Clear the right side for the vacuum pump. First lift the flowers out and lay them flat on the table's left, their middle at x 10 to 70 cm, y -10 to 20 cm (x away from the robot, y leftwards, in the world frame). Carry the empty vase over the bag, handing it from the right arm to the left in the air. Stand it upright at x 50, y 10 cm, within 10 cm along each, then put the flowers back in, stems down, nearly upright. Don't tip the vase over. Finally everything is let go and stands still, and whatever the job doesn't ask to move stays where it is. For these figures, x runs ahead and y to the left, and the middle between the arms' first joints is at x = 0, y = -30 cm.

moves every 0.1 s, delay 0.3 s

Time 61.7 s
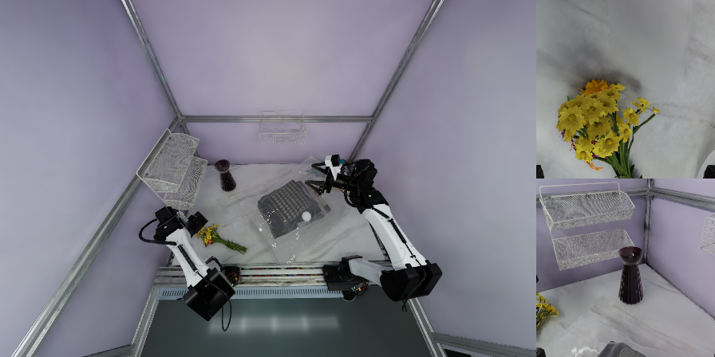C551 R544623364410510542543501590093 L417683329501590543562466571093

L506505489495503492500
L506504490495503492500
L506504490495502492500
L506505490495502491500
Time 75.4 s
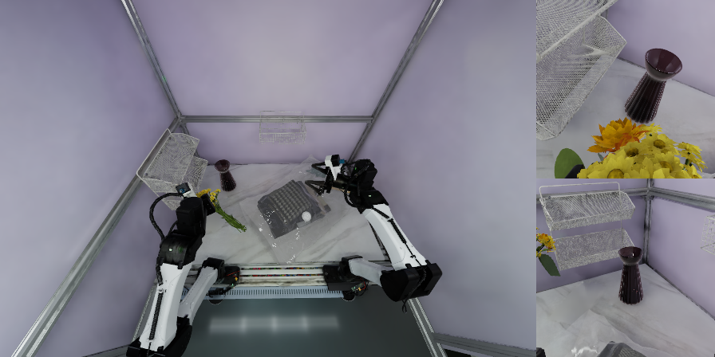C551 R544623364410510542543501590094 L433629346472533590592483535045

L507429542522510522490
L506433544522511522490
L506434545523513522490
L505438542523513521490
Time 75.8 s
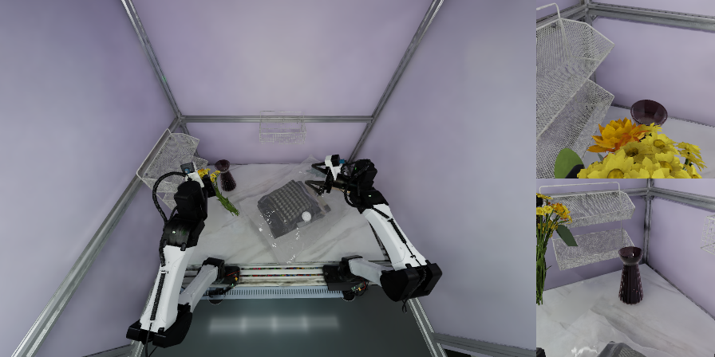C551 R544623364410510542543501590094 L434613360473516595596498528045

L506443539522514520490
L508447529521513518490
L507447527521512518490
L507449528521512518490
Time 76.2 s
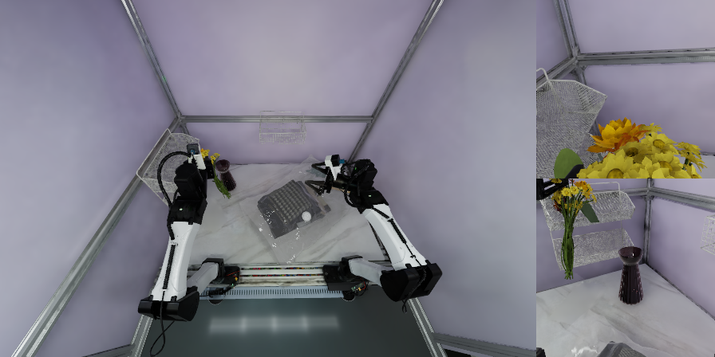C551 R544623364410510542543501590094 L433604377480502598597513520045

L505453526520511516490
L505459528518510516490
L506463530518510515490
L506465523516508513490
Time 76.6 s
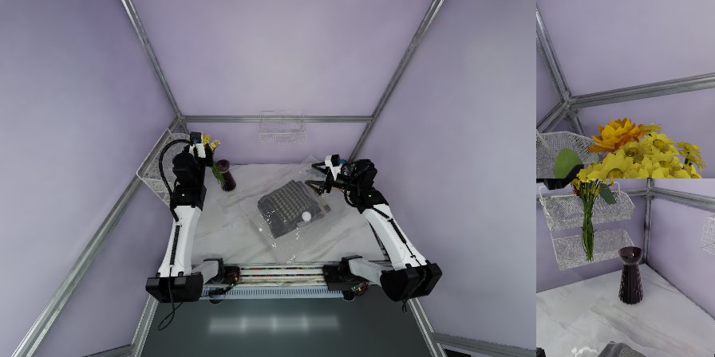C551 R544623364410510542543501590094 L433596389489489599596524513045

L505473525515507512490
L505477525514506511490
L504478519513505509490
L502483518512504507490
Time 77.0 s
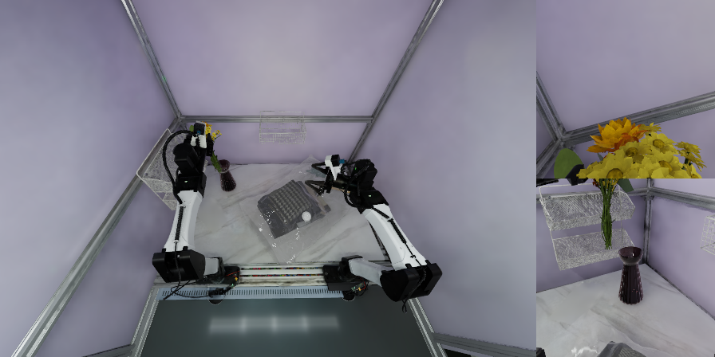C551 R544623364410510542543501590094 L433593400498482598594533508045

L502485514511503506490
L501483513511502505490
L500484508510502505490
L501485505509502504490
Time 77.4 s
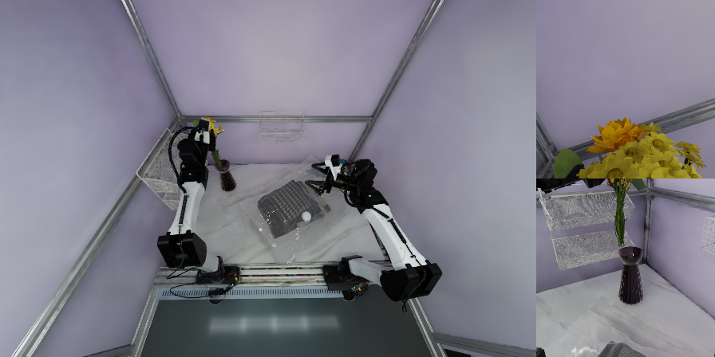C551 R544623364410510542543501590094 L434594410502478598593537506045

L501485503509502504490
L501485503508502503490
L501486503508502503490
L501488503507502503490
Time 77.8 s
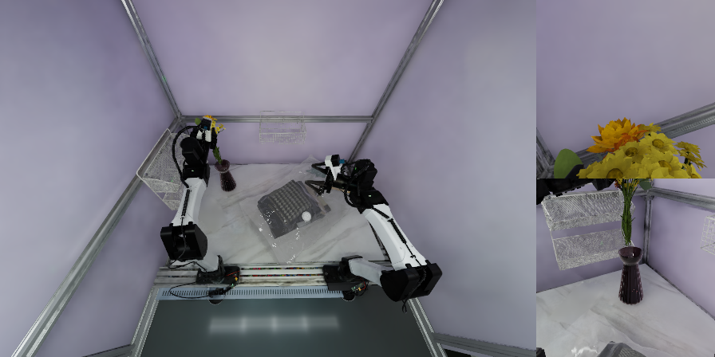C551 R544623364410510542543501590094 L434595414503476597592538507045

L501488503507502503490
L501488503507502503490
L501487500507501503490
L501486498507501503490
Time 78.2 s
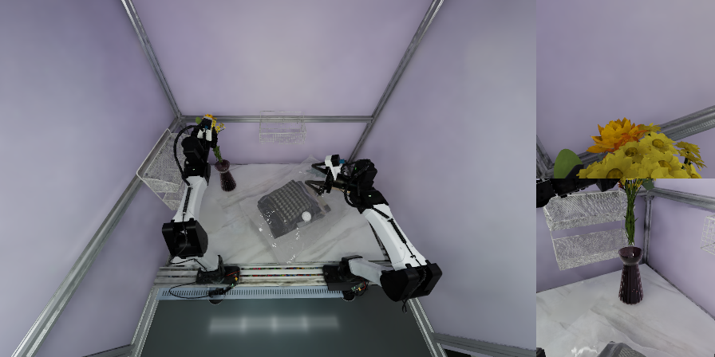C551 R544623364410510542543501590094 L434596417503476597592538507045

L501484496507501503490
L500484495507501503490
L500485495507501503490
L500485496507501503490
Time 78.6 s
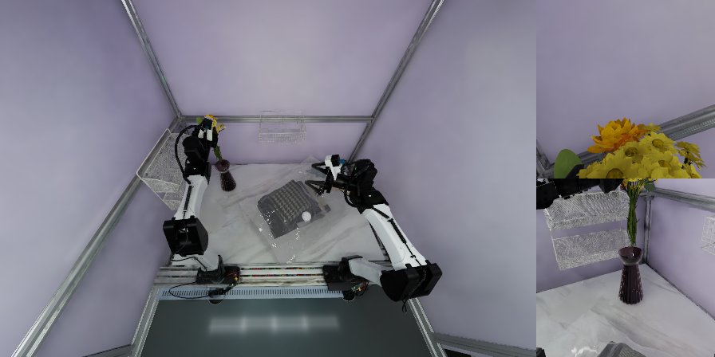C551 R544623364410510542543501590094 L433596418503475597592538507045

L501487496506501502490
L501491498504501502490
L501495499
hold
L499502501
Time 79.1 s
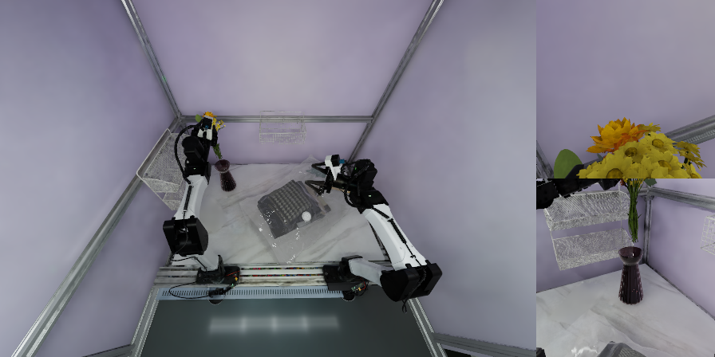C551 R544623364410510542543501590094 L434593417504470595592539508045

L499503501
L499503501
L499503501
L499502500
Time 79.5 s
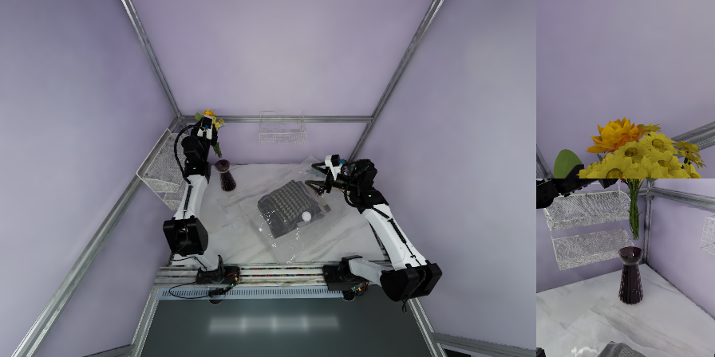C551 R544623364410510542543501590094 L434592417505469595591540508045

L499502500
L500502501
L500502501
L500502500
L500514499497500499490
L500525498495500498490
L500537497494501498490
L500538494495501498490
L500531489
L501525486504500499490
L501524486506500499490
L500525488507500500490
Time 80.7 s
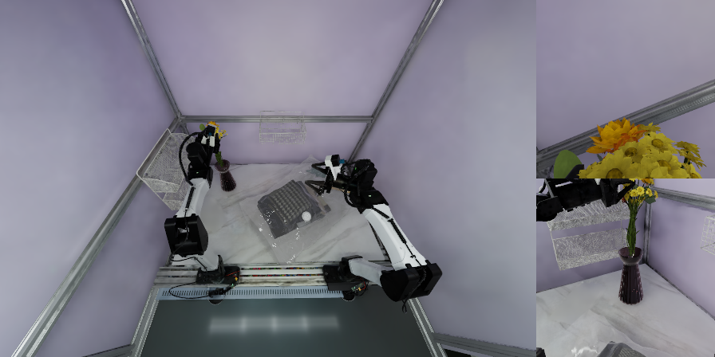C551 R544623364410510542543501590094 L434610419505481598592539503045

L500510489507500500490
L500510490508500500490
L500516491507500500490
L500520493505500499490
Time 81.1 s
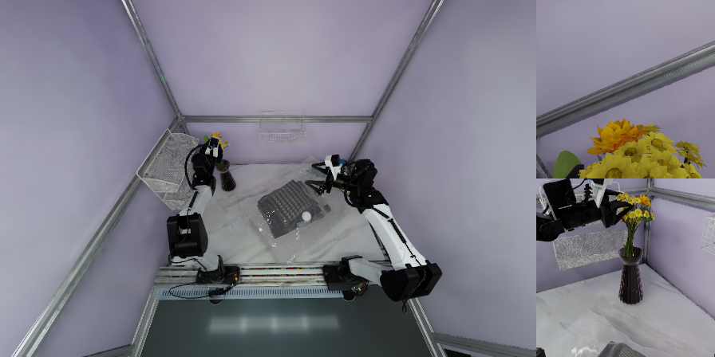C551 R544623364410510542543501590094 L434623417505481598592539503045

L500528496504500499490
L500532497504500499490
L500530497503500499490
L500532497
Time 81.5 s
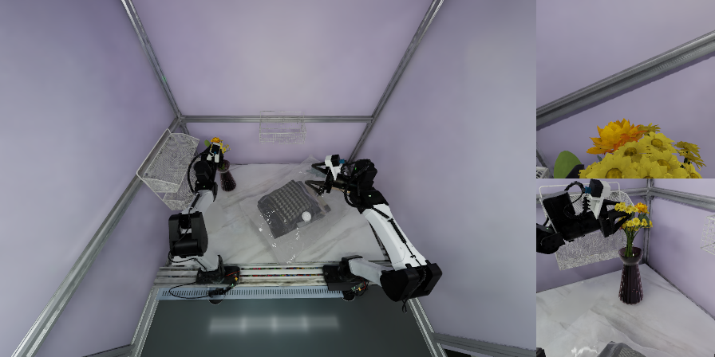C551 R544623364410510542543501590094 L434631416505478597592539504045

L500526495504500499490
L500523494505500500490
L500521495504500499490
L500516496504500499490
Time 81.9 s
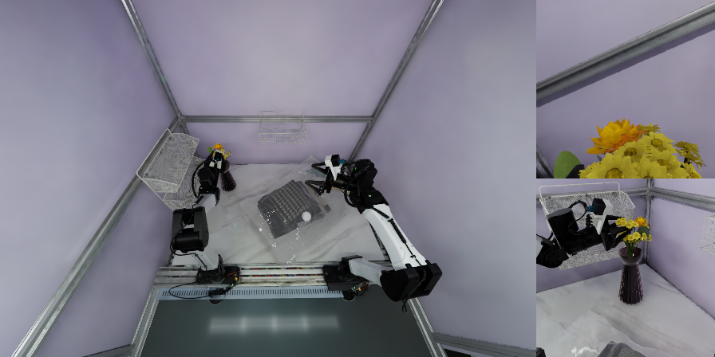C551 R544623364410510542543501590094 L434641416505479598592539504045

L500512495504500499490
L500511495503500499490
L500511495
L500510495
